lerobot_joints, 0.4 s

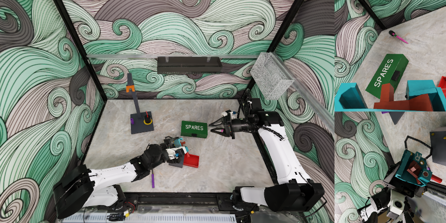R joints 1 77 82 -74 -60 41, 254 -156 311, 18 87 -46, -37 -38 -85, 27. L joints -54 71 27 30 -2 36, 226 -11 187, 58 -78 -23, -72 -37 -58, 84. Camera -123 49 879, 64 1 -77, 0 -100 0
{"right_j1.pos": 0.7, "right_j2.pos": 77.2, "right_j3.pos": 81.8, "right_j4.pos": -73.5, "right_j5.pos": -60.2, "right_j6.pos": 41.3, "right_grip.pos": 29, "left_j1.pos": -54.3, "left_j2.pos": 71.4, "left_j3.pos": 27.2, "left_j4.pos": 30.4, "left_j5.pos": -1.7, "left_j6.pos": 36.0, "left_grip.pos": 90}

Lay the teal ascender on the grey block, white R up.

{"right_j1.pos": 0.7, "right_j2.pos": 77.2, "right_j3.pos": 81.8, "right_j4.pos": -73.5, "right_j5.pos": -60.2, "right_j6.pos": 41.3, "right_grip.pos": 30, "left_j1.pos": -54.2, "left_j2.pos": 74.5, "left_j3.pos": 28.6, "left_j4.pos": 43.0, "left_j5.pos": 2.1, "left_j6.pos": 42.9, "left_grip.pos": 79}
